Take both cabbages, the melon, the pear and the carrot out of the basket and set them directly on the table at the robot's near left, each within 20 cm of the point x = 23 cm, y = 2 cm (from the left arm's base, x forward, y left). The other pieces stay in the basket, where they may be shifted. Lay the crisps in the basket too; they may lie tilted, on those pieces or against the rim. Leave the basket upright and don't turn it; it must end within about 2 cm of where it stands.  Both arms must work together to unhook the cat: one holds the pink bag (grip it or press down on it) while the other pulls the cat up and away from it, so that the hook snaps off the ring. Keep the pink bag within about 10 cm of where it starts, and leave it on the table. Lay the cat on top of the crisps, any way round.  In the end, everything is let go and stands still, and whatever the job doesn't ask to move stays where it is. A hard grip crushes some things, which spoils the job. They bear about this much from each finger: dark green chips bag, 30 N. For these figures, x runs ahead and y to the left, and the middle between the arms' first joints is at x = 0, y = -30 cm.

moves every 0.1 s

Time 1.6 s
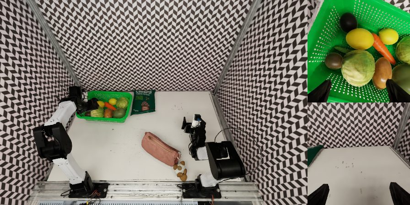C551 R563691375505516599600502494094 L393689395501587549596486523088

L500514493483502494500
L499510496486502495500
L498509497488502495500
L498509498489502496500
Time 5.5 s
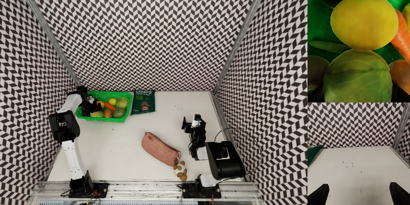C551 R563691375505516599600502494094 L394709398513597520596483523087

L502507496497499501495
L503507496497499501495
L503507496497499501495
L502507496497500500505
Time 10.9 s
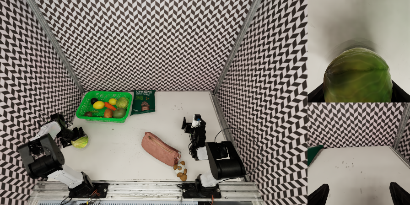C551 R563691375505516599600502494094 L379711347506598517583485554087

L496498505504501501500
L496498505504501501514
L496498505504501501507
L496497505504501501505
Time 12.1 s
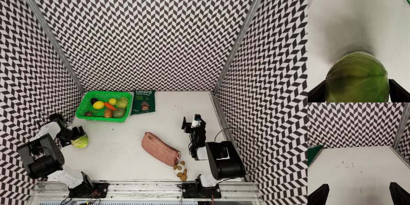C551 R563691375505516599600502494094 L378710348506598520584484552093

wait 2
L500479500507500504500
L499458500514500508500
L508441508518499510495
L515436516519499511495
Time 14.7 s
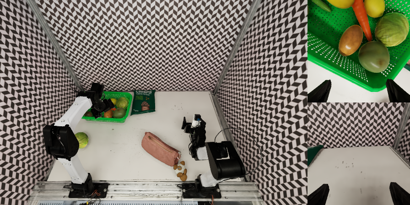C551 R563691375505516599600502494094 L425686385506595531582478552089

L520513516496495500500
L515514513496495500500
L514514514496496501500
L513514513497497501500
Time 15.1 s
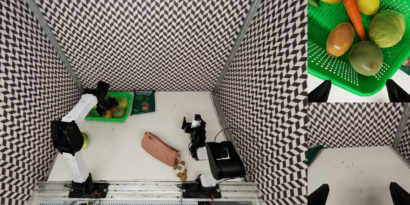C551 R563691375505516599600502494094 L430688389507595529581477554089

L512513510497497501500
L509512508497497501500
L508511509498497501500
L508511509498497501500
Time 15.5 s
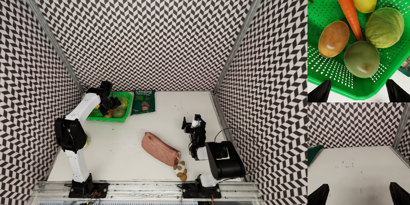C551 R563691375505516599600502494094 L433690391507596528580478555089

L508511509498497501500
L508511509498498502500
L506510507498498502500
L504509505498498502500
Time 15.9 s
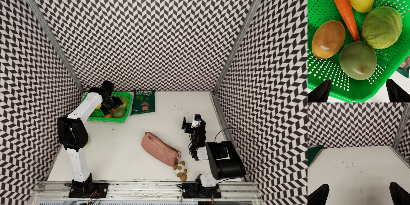C551 R563691375505516599600502494094 L435691393508596528580477555089

L502508503498498502500
L501508503498498502500
L501508503498498502500
L501508503498498502500
L501507503498498502500
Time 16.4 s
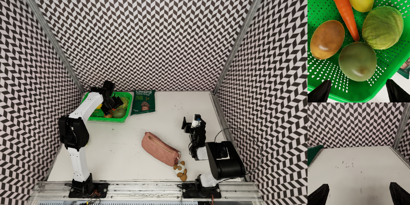C551 R563691375505516599600502494093 L435692393507596527580478556089

L500505501
hold
hold
hold
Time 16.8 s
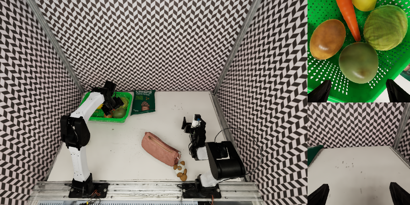C551 R563691375505516599600502494093 L435693393505596526579480558089

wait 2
L503512502498500500500
L505522504496500500500
L507529505494500501500
L507529505494501501500
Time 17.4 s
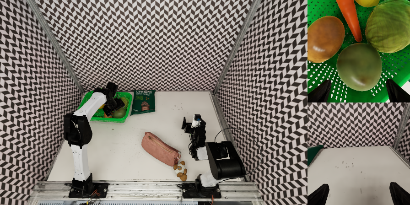C551 R563691375505516599600502494093 L436699394505598521579483558089

L505522504496500500500
L503515503497500500500
L502511503
L503510503
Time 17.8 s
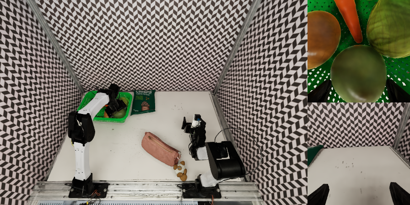C551 R563691375505516599600502494093 L437704395504598518580486559089

L502511501498500500500
L502512502
L502513502498500500500
L502512502
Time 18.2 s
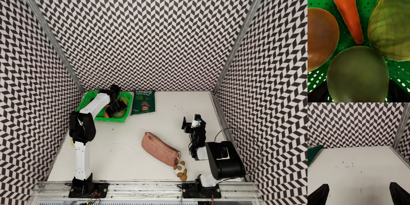C551 R563691375505516599600502494093 L437706396504599517580487559089

L501509502
L501507501
L501505500499500500495
L501505500499500500495
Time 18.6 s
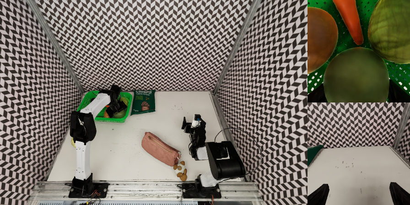C551 R563691375505516599600502494093 L437707396504599516579487559086

L501505500499500500490
L501505500499501500495
L501504500499501500495
L501504499499501500495
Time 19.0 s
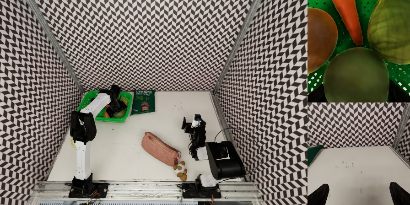C551 R563691375505516599600502494093 L438707396504599516579487559086

L501504499499501500505
L501504499
L501504499
L501504499
L501504499
L501504499
L501504499
L498485501504499499500
L494465503508499498500
L491447505513498497500
L489428507518497496500
L488412508522497495500
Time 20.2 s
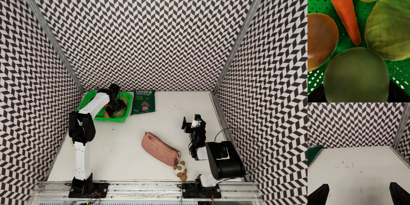C551 R563691375505516599600502494093 L437702397504598521579484559086

L488423507519497496500
L488424507519497496500
L485426501518496496500
L480420494520495496500
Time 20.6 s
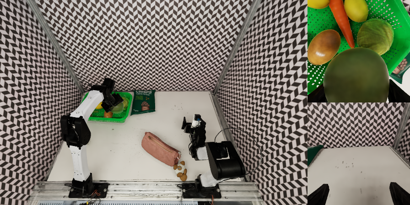C551 R563691375505516599600502494093 L434687399506594533577474558086

L482427492518495496500
L479439480515494497500
L478458471510494497500
L476471464507493498500
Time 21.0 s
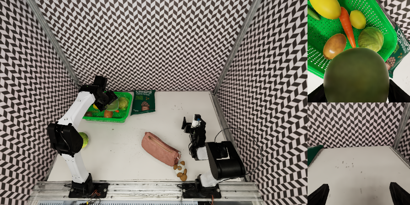C551 R563691375505516599600502494093 L429676392506591541575469559086

L474473463507492498500
L475472463509492498500
L475473463509492499500
L475476462509492499500
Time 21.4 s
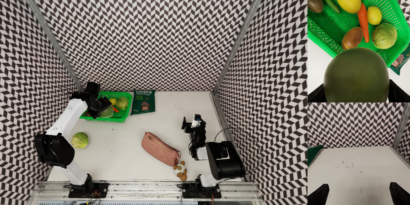C551 R563691375505516599600502494093 L422676379504592539571470564086

L475479463508492499500
L474482462507492500500
L475488464506492500500
L476495464504493500500
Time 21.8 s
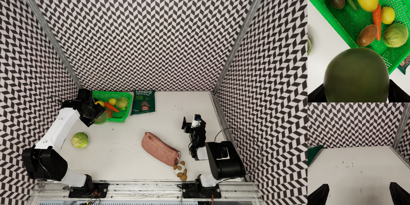C551 R563691375505516599600502494093 L415677367501592539567470568086

L478500464503493500500
L481509471502494500500
L485516477501496500500
L488521483500497500500
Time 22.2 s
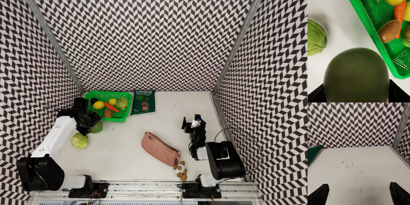C551 R563691375505516599600502494093 L410685356499595531562476574086

L491524490500498500500
L493525495500499500500
L494525499501499500500
L495517502
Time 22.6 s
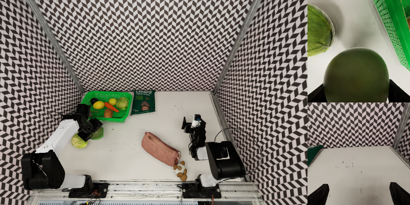C551 R563691375505516599600502494093 L409697352499597524561482577086

L496514503501499500500
L496510505502500500500
L496510504501500500500
L496510501500499500500
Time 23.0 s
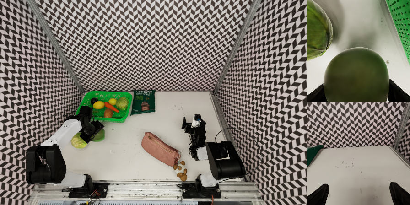C551 R563691375505516599600502494093 L409704353499598520561485577086

L496506501
L496503501501499500500
L496502501501499500500
L496502501500499500500
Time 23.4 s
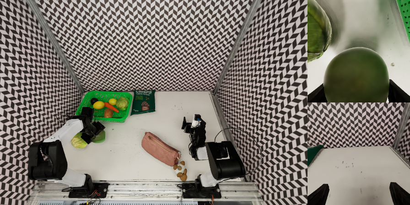C551 R563691375505516599600502494093 L409708352499599517561487578086

L496502501500499500500
L496501501500499500500
L496497501
L496497501
L496497501
L496497501
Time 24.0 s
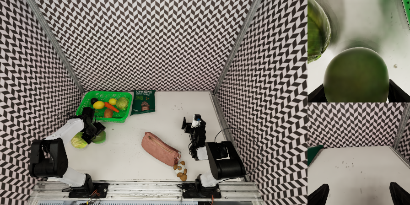C551 R563691375505516599600502494093 L409709352499599515561489578086

L496497501501499500514
L496497501501499500508
L496496501502499500506
L497492502503500500500
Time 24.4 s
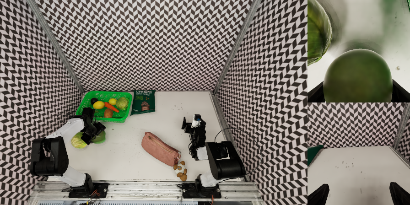C551 R563691375505516599600502494093 L408710352499599513561490579093

L499492502503500500500
L500492501503500500500
L500492501
L500494500
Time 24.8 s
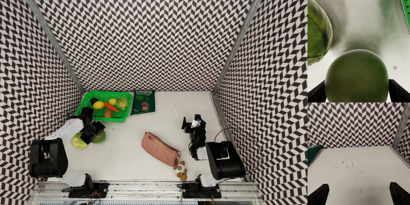C551 R563691375505516599600502494093 L408708353499599516561488579093

L500498500
hold
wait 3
L500482500507500500500
L500462500515500501500
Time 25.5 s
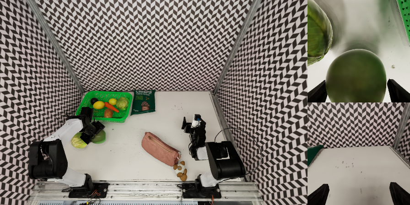C551 R563691375505516599600502494093 L408706353499598519561485578093

L501449507520505502495
L503447512520509504495
L505465521512516506490
L507476530507521508490
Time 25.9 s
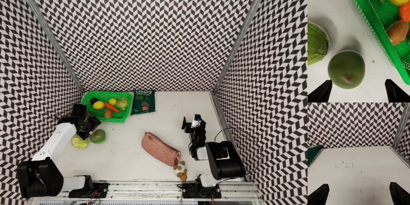C551 R563691375505516599600502494093 L407690357498592539567472569083

L508485535503524509491
L509493537500526510500
L510497536498527510500
L510498536498527510500
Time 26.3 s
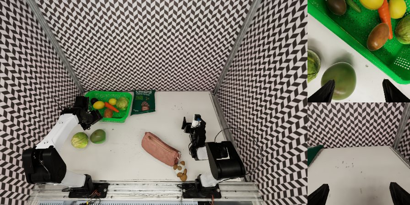C551 R563691375505516599600502494093 L409687368499592540583479551077

L511500536498528511500
L511502537498528511500
L511507537498527511500
L510511535498525510500
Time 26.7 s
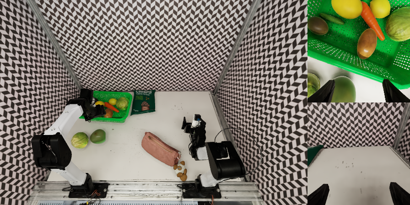C551 R563691375505516599600502494093 L411687380500592538595488529077

L509511527498520508500
L508512523499517506500
L507512520499514505500
L506512519500511504500
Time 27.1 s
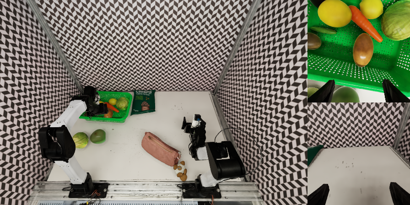C551 R563691375505516599600502494093 L412690386501593536599494514077

L507512518500510504500
L507510516500508503500
L507508517501507502500
L506507516502506502500
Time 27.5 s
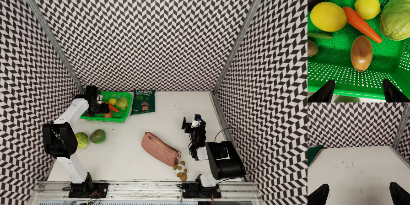C551 R563691375505516599600502494093 L413692389501594535600496507077

L505508515501506502500
L506509516501506502500
L506507515502505502500
L505506511502503501500
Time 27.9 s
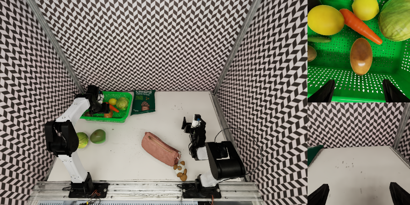C551 R563691375505516599600502494093 L413694391501594534600498503077

L505504509502502501500
L504504509
L504504509
L504504509
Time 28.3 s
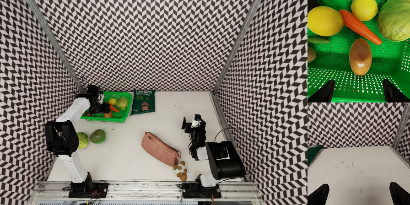C551 R563691375505516599600502494093 L414694391501594535600498502077

L504504508
L502502506
L500499504
L499498502
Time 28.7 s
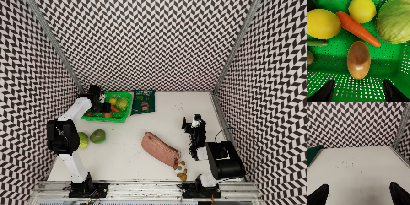C551 R563691375505516599600502494093 L415695393501593536600498501077

L499499501
hold
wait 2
L500514502497500500500
L500528506494501500500
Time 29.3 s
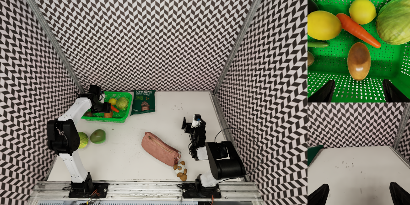C551 R563691375505516599600502494093 L415696394501593536600499501077

L500527506494501500500
L500530506494500500500
L500524505495500499500
L500521507496500499500
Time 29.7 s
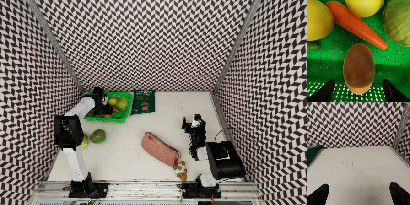C551 R563691375505516599600502494093 L415706395501596529600499501077

L500515505
L501514503
L501512502498500499500
L501512503498500499500
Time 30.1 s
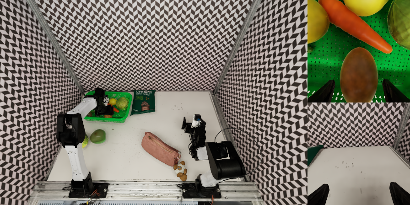C551 R563691375505516599600502494093 L415710397501596527600499501077

L501513502497500499500
L501510501
L501508501498500499500
L501508501498500499500
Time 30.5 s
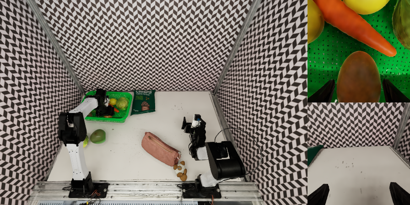C551 R563691375505516599600502494093 L415713398501597525600499501077

L501509501497500499500
L501510500497500499500
L501508499
L501505497
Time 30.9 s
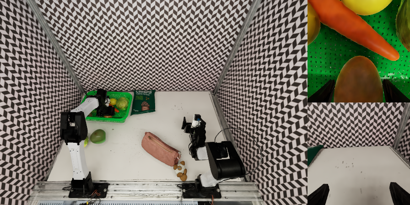C551 R563691375505516599600502494093 L415715399501597524600499501077

L501503497498500499495
L501502497498500499495
L500502497498500499490
L500503496498500500490
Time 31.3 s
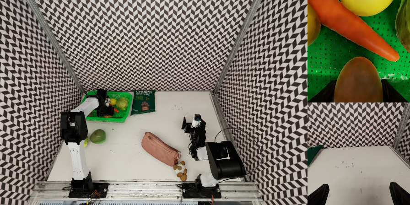C551 R563691375505516599600502494093 L415715399501597524600499501067

L500503496498500500490
L500502496498500500490
L500502496498500500490
L500502497499500500490
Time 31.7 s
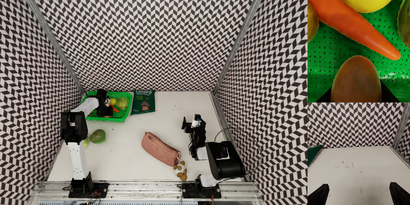C551 R563691375505516599600502494093 L415715398501597523600499501053

L500501499500500500490
L500501499500500500490
L500501499500500500490
L500501499500500500490
